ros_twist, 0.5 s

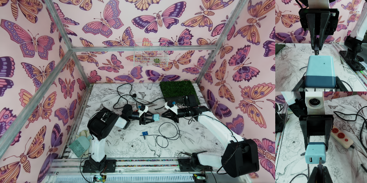R 255 -115 195, 14 87 -48, 98 -20 -8, 8. L 256 -47 158, -17 -99 2, -98 17 9, 40. Camera -121 60 871, 66 0 -75, -1 -100 0

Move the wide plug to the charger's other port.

right_twist: {linear: {x: 0.001, y: 0.010, z: -0.003}, angular: {x: 0.00, y: 0.00, z: 0.00}}
right_gripper: {position: 0.000}
left_twist: {linear: {x: -0.001, y: 0.001, z: -0.002}, angular: {x: 0.00, y: 0.00, z: 0.00}}
left_gripper: {position: 0.000}
